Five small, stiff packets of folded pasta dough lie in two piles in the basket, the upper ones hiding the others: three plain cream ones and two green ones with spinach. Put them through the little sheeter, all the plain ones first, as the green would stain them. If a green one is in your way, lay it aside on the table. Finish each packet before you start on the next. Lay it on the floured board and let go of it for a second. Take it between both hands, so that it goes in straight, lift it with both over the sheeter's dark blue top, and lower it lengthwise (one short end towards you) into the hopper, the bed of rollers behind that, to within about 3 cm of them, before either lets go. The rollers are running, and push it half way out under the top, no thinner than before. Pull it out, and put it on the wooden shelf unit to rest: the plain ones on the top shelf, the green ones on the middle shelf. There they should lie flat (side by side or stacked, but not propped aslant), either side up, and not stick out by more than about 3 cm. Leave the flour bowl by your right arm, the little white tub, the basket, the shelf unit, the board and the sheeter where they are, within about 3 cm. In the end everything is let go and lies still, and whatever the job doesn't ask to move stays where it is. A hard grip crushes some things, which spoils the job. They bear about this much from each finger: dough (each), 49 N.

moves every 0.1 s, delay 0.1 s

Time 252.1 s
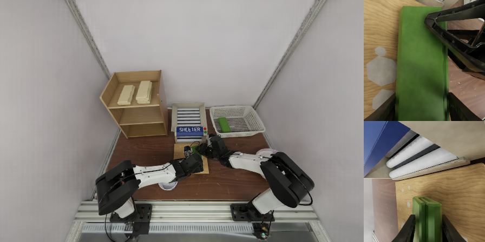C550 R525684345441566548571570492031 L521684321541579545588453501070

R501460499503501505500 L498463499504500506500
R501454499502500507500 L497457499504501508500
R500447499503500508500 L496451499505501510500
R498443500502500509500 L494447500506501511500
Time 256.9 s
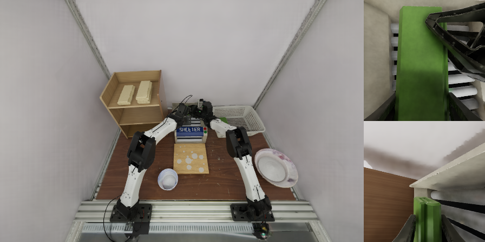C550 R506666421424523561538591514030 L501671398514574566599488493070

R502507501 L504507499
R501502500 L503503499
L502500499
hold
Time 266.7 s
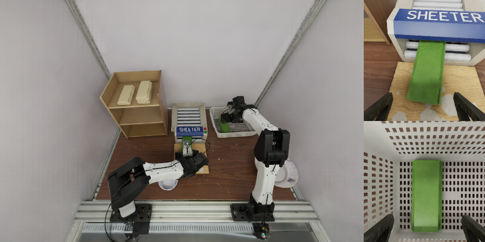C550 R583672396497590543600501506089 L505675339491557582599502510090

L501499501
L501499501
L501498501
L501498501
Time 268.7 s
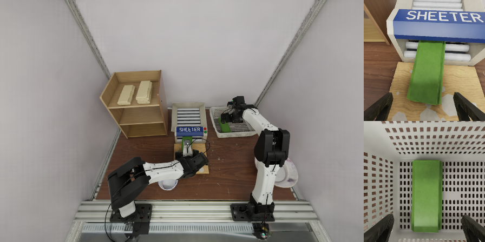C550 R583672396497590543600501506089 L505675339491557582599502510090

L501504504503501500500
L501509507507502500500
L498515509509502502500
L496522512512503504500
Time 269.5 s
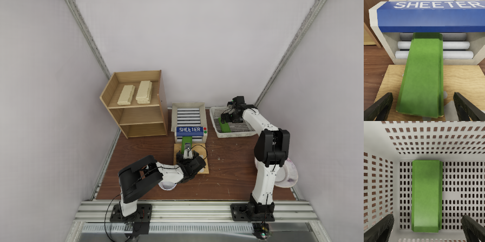C550 R583672396497590543600501506089 L507685344495545589600503504090

L497509516505500498500
L496506509503500499500
L496504505
L496505501501500501494
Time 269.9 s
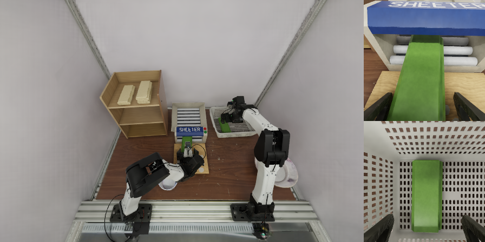C550 R583672396497590543600501506089 L507686347495541591600500505090

L495506500500500501494
L494507500499500502489
L495506500499500501489
L495506500499500501489
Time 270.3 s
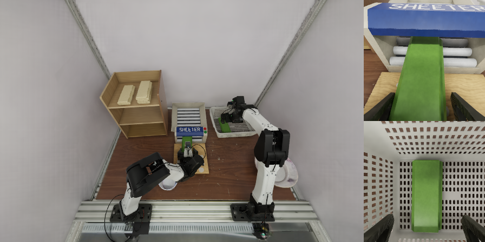C550 R583672396497590543600501506089 L507686348495540592600501505076

L497505500499501501489
L498503499499501501489
L498503499499500501489
L498503499499500501489
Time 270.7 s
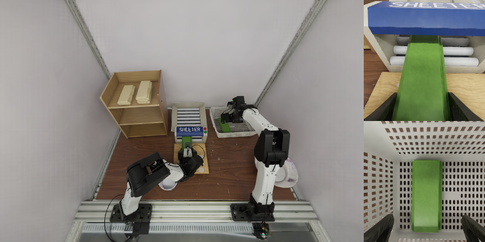C550 R583672396497590543600501506089 L507687348496540592600500504071

L498503499499500501494
L498503499499500501494
L500501494499500501494
L503500490499500501504
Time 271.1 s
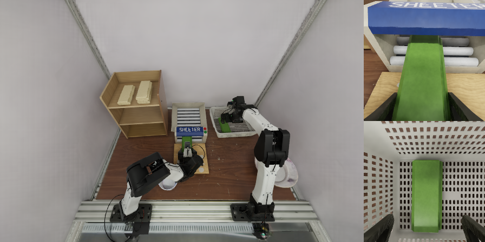C550 R583672396497590543600501506089 L507687348496540592600500504071

L507497481
L509494475
L513491468
L515488466
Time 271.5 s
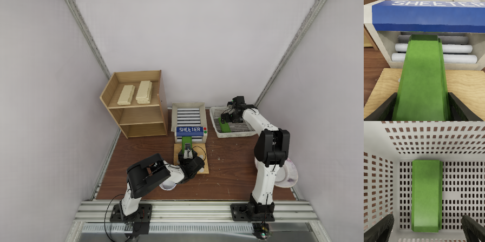C550 R583672396497590543600501506089 L508687343494540592600502506071

L515486471
L514484477
L514483482
L514481484
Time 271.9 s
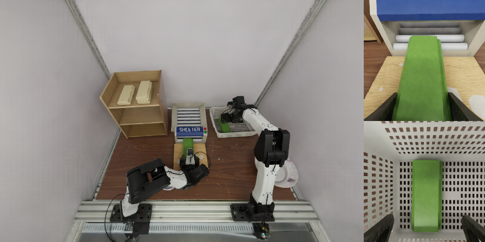C550 R583672396497590543600501506089 L509687336493541591600504506071

L514480486502501497500
L513479489502500496500
L513478491503500495500
L513476492503500495500
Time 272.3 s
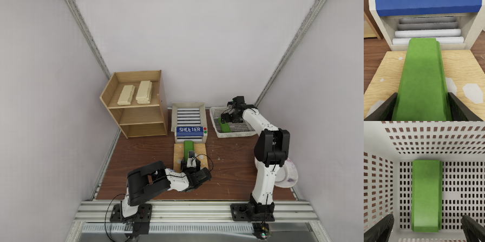C550 R583672396497590543600501506089 L511688332493543590600507505071

L514475491504500495500
L514474491504500495500
L513474494505500494500
L512474498505499494500
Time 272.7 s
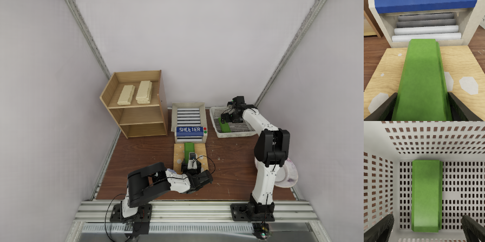C550 R583672396497590543600501506089 L512688329493544589600508504071

L511473500505499493500
L511473501505499493500
L511473501506499493500
L511473501506499493500
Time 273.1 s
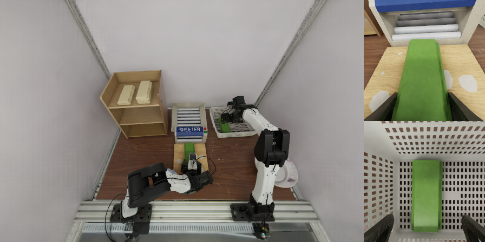C550 R583672396497590543600501506089 L512688329493545589600508504071

L511474502506499493500
L507478503505499494500
L502486503504498497500
L498494503503498499500
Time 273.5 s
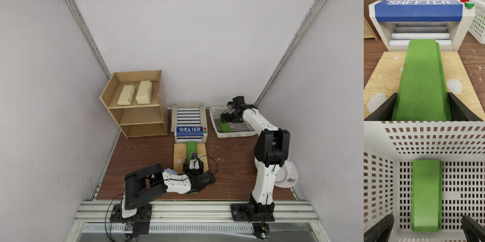C550 R583672396497590543600501506089 L515682329496542590600502504071

L498499502
hold
hold
hold
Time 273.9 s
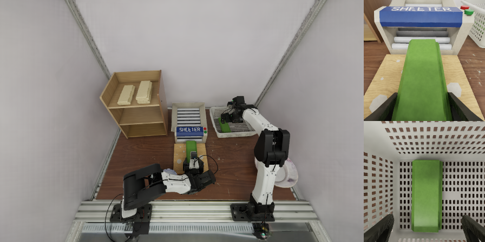C550 R583672396497590543600501506089 L515681329495541591600501505071

L500502500
L500502500
L500503500
L500503500
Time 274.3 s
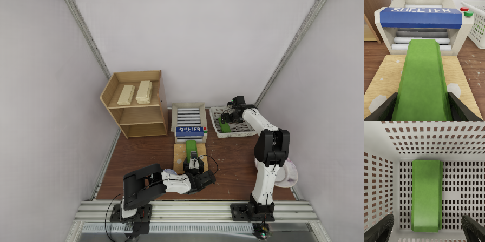C550 R583672396497590543600501506089 L515681329495541591600501505071

L500503499
L500503499
L499503500
L499503500
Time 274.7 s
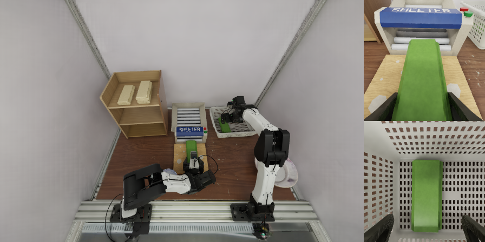C550 R583672396497590543600501506089 L515681329495540591600501505071

L499503500
L500503499
L500502499
L500502499
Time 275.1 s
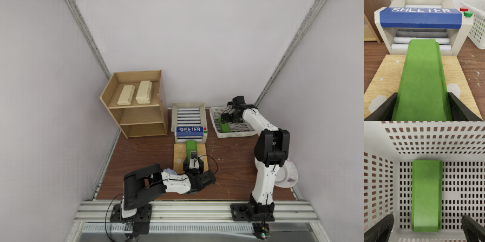C550 R583672396497590543600501506089 L515681329495541591600501505071

L499502500
hold
hold
hold
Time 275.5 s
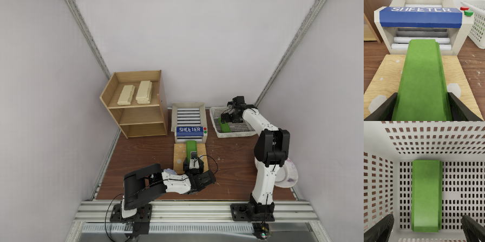C550 R583672396497590543600501506089 L515681329495541591600501505071

L498495499
L497489499
L494478498
L491467497499500500500
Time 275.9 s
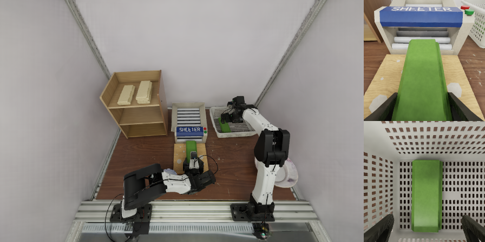C550 R583672396497590543600501506089 L514681329494541591600503505071

L487452497
L483444497499499498500
L476446497
L470450498497499499500
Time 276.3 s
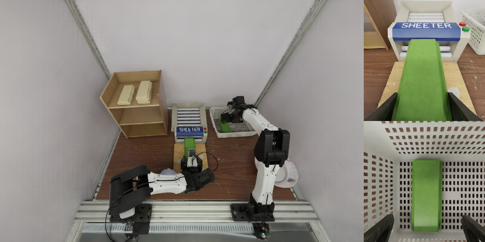C550 R583672396497590543600501506089 L510667328495541591600501505071

L463460500497499500500
L459469500496500501500
L457481500495501503500
L456488500495503504500
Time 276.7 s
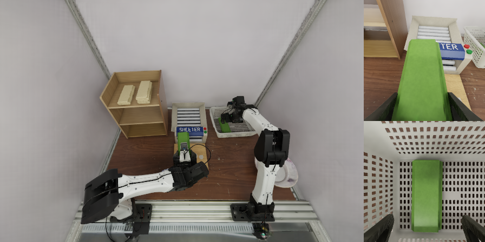C550 R583672396497590543600501506089 L499654329493541591600498509071

L457492501495503503500
L458493501495504502500
L461492502496504500500
L463492502496505500500
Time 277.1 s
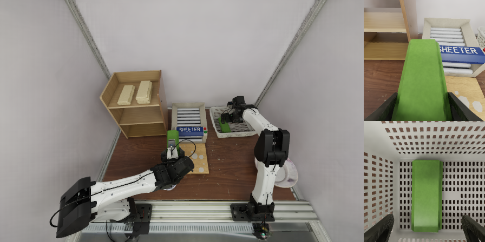C550 R583672396497590543600501506089 L485652330490543590599501510071

L464492503497505500500
L466492503497505499500
L467492503498506499500
L468492503498507498500
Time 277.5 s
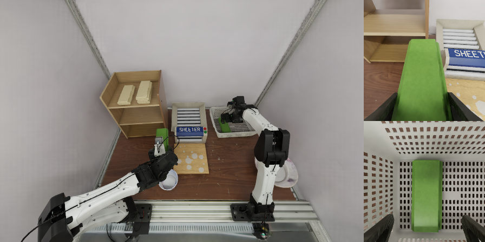C550 R583672396497590543600501506089 L468649332487544589599502513071

L469492503498507498500
L471491503498508498500
L473491504498509498500
L473492503498510498500
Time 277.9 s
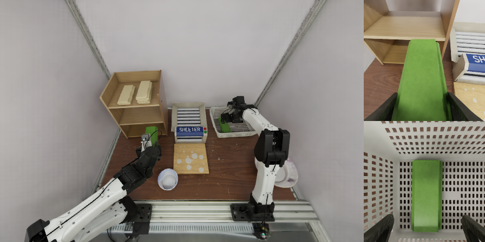C550 R583672396497590543600501506089 L453646334485546588599502516071

L475492504498511498500
L477492504499512498500
L480490505500513497500
L481487506502513497500
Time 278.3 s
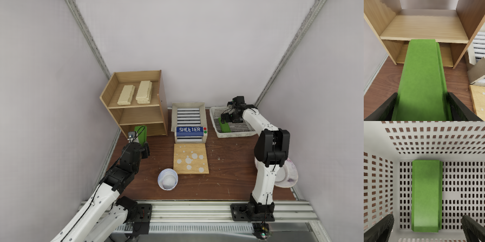C550 R583672396497590543600501506089 L437646334481550585598504519071

L484484509503514497500
L488480512505515497500
L497476513507515497500
L502472516509515497500
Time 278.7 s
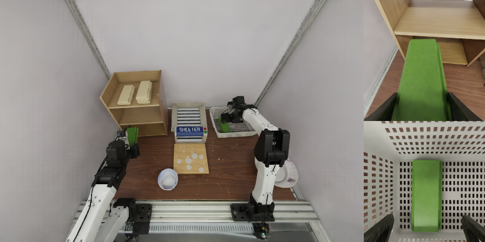C550 R583672396497590543600501506089 L425648334481556581598504520071

L505469518511514497500
L504469518511513498500
L504468518512511498500
L506467517513511499500
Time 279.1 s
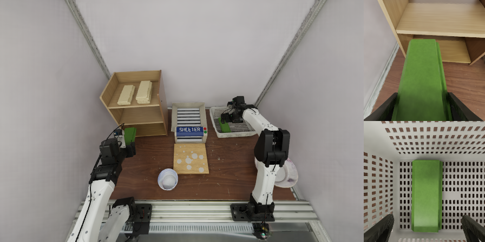C550 R583672396497590543600501506089 L422649336485558580599503517071

L507465518514510499500
L506465519514510499500
L505464520514509499500
L503464520515509500500
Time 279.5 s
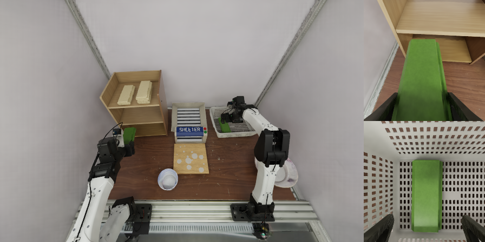C550 R583672396497590543600501506089 L420649337486560579599502516071

L505463519515509500500
L508464517515509500500
L510464516515509500500
L510464515515509500500
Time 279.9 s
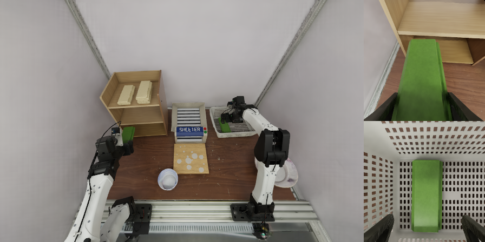C550 R583672396497590543600501506089 L419649338486559579599502515071

L510464515515509500500
L510465515515508500500
L509467514514507500500
L508474510511506500500
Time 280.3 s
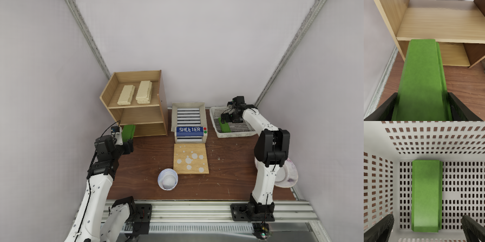C550 R583672396497590543600501506089 L420645340489554583599501512071

L507482506508505500500
L504490503504503500500
L502497501
hold
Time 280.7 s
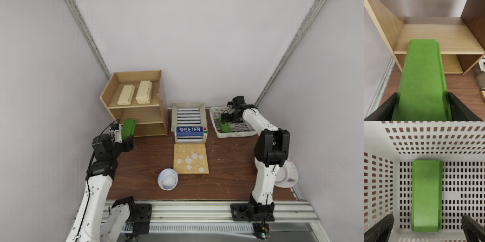C550 R583672396497590543600501506089 L422640342493548587600500508071

L499502500
L499503499
L499502499
L499503499
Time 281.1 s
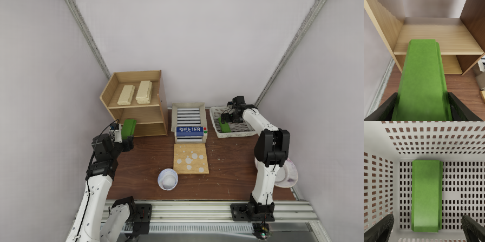C550 R583672396497590543600501506089 L422640342493548587600500508071

L499502499
L499502500
L499502500
L499502500
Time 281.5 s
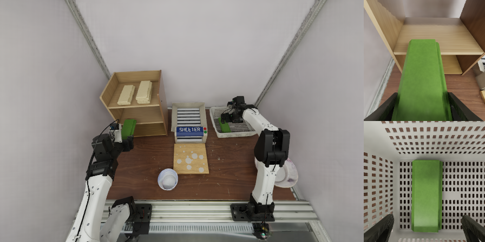C550 R583672396497590543600501506089 L422640342493548587600500508071

L499502499
L499502499
L499502499
L499503499
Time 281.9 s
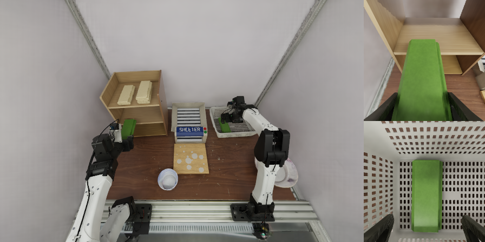C550 R583672396497590543600501506089 L422640342493548587600500508071

L500502500
L500502500
hold
hold
